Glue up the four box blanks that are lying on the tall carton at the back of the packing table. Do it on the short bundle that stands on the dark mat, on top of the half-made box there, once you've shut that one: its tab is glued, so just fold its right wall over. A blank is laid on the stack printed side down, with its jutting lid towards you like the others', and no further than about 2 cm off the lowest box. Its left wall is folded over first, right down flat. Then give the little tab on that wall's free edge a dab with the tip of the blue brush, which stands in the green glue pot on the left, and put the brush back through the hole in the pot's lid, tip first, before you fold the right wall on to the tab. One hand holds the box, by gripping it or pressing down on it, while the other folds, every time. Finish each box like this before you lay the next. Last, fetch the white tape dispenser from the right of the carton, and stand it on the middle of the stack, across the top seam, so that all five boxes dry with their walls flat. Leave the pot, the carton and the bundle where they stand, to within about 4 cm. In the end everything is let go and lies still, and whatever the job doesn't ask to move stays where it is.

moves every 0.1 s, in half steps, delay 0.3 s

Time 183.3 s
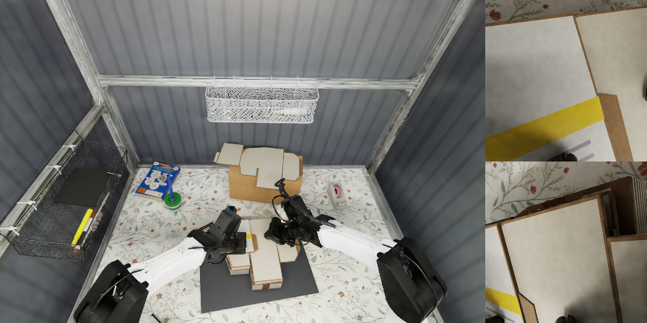C545 R521703357443578527578561486000 L499702350540582540592464483000

R504512494494502496500 L482522505499492512500
R504514494496502496500 L482522501497494510500
R504514494496500496500 L484522497495496510500
R504512494496500496500 L484522495495496510500
R504512494496500496500 L484522495493496510500
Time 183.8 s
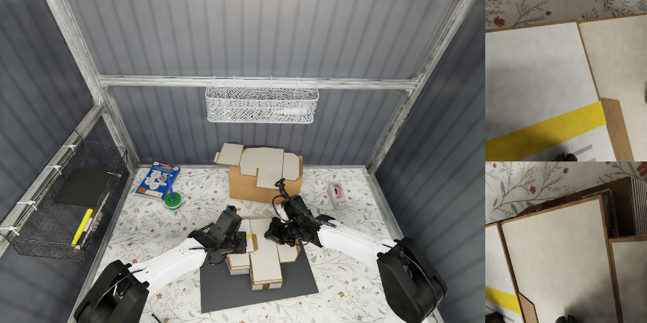C545 R521703357444578527578561486000 L499702351538582543592465483000

R504512494494500496500 L484522493493496508500
R504514494494502496500 L484522493493498508500
R504512494494502496500 L484522493493498508500
R504512494496502496500 L488476495495494512500
R504512494494502496500 L490432499499490516500
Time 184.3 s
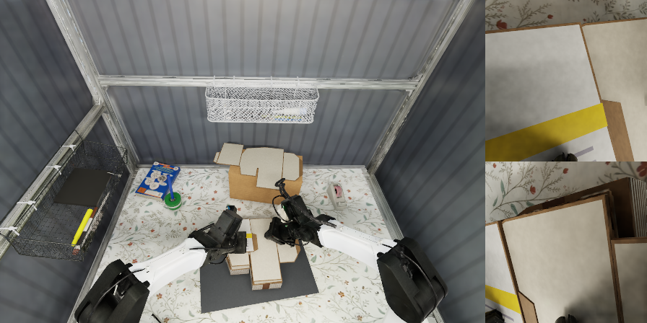C545 R521703357444578527578561486000 L499702351538581544593466484000

R502514494494502496500 L466408520503488520540
R502512494494502496500 L451392541509488515540
R504512494496502496500 L432418549511490511525
R504512494494502496500 L418442550511492511500
R504512494494502496500 L422456548512498507500
R502512494494500496500 L430454553514502505500
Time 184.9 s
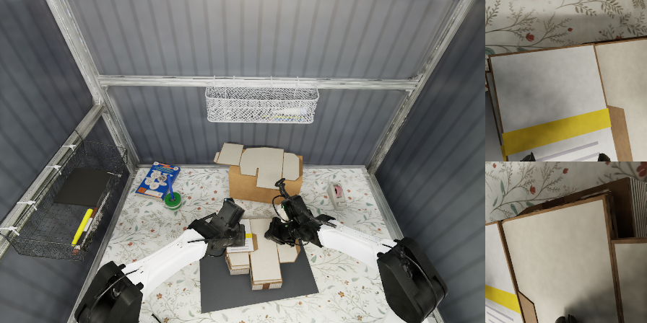C545 R521703357444578527578561486000 L492692356524586546597477493040

R502512494494502496500 L436450557518504503500
R502512494494502496500 L441446560520504501500
R504512494494502496500 L445446562520506499500
R504512494494502496500 L447446566520506499500
R502512494494500496500 L447448570520506499500
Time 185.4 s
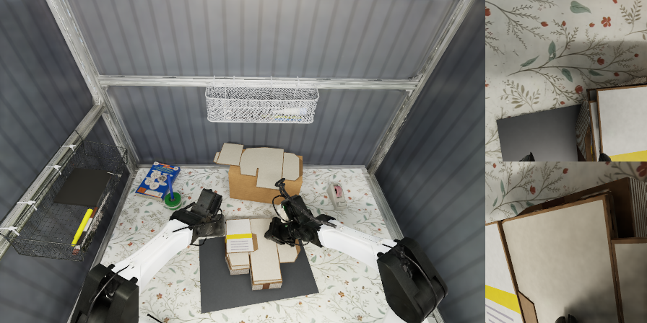C545 R521703357444578527578561486000 L473693363511588547599487500040

R502512494496502496500 L447452572520506499500
R502512494494502496500 L446454574520508499500
R504514494494502496500 L446452576522508502500
R504512494494502496500 L446448578524508502500
R504512494496502496500 L444448578524506502500
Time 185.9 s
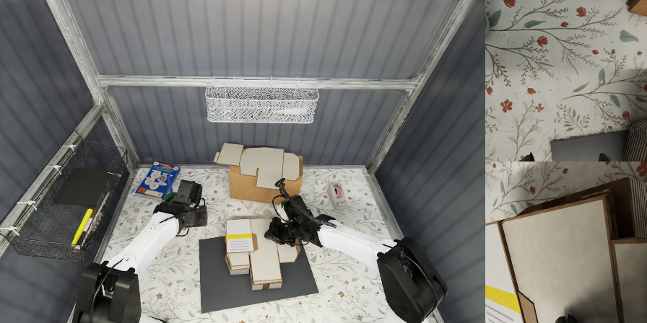C545 R521703357444578527578561486000 L457692371505587549600492504040

R504512494494502496500 L442448580524506502500
R502512494494500496500 L440448582526506504500
R502514494494502496500 L440448584526506504500
R502512494494502496500 L444448582526506504500
R504512494494502496500 L465448572524508502500
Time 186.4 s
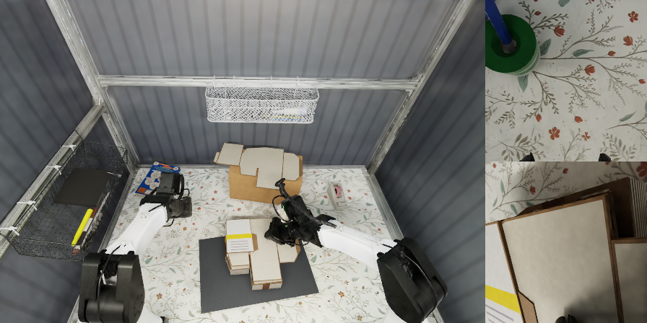C545 R521703357444578527578561486000 L441692380498586551600498508040

R504512494496502496500 L477448569524508502500
R502512494494502496500 L485448567524508502500
R504514494494502496500 L485450569522506500500
R504512494494502496500 L483450567522506500500
R502512494 L486450559522506500500
